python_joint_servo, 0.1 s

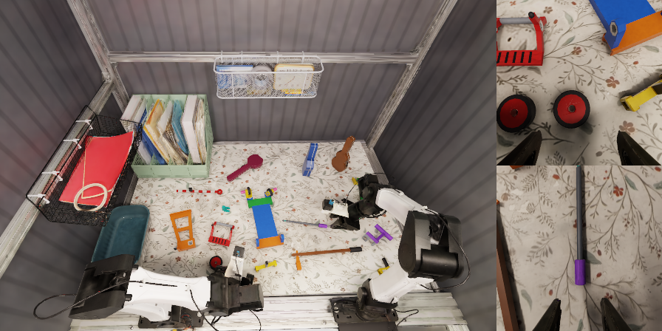R joints -10 94 56 -50 -29 -87, 284 -267 57, 9 47 -88, 98 -19 0, 36. L joints -86 72 31 -36 -39 -65, 109 102 54, 61 -13 -78, -27 -96 -5, 70. Camera -107 67 894, 63 -1 -78, -2 -100 0
right.servo_j([-0.167, 1.642, 0.978, -0.872, -0.498, -1.514])
right.gripper.move(0.036)
left.servo_j([-1.510, 1.261, 0.543, -0.634, -0.675, -1.143])
left.gripper.move(0.070)

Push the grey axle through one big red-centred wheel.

left.servo_j([-1.541, 1.221, 0.471, -0.558, -0.759, -1.193])
